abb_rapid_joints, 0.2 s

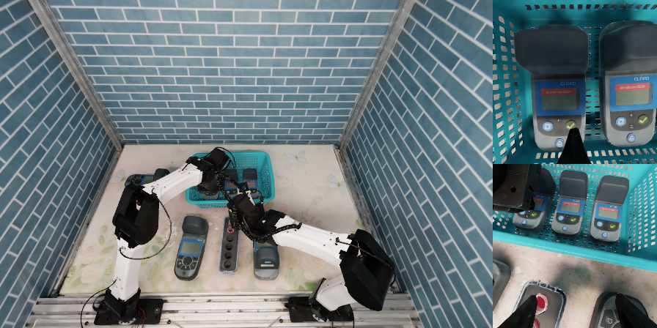R joints 51 83 53 -21 25 28, 289 -61 130, 68 17 -71, 25 -97 0, 76. L joints -33 124 102 -50 -9 -33, 426 61 72, 34 -3 -94, 2 -100 3, 0. Camera -131 -52 890, 64 -2 -76, -2 -100 1
T_ROB_R: MoveAbsJ [51.0,83.0,52.8,-21.3,25.1,27.5], vmax, fine, tool0;
T_ROB_R: g_MoveTo 75.7;
T_ROB_L: MoveAbsJ [-32.8,123.7,101.7,-50.4,-9.4,-32.9], vmax, fine, tool0;
T_ROB_L: g_MoveTo 0.0;

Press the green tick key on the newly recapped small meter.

T_ROB_R: g_MoveTo 76.0;
T_ROB_L: MoveAbsJ [-32.8,123.4,101.6,-50.8,-9.4,-33.0], vmax, fine, tool0;
